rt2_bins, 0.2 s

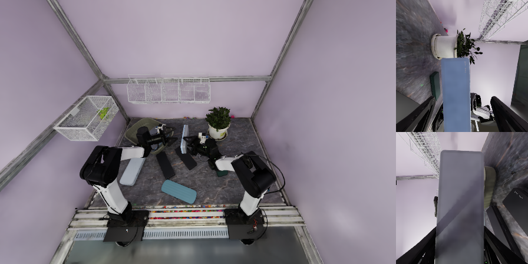R 370 8 179, 52 85 -8, -8 -4 -100, 68. L 428 80 190, 35 -94 -4, 6 -2 100, 89. Camera -54 -63 794, 63 -1 -77, -2 -100 0

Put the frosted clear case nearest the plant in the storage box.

0 128 128 128 128 129 128 179 128 128 128 129 128 128 0
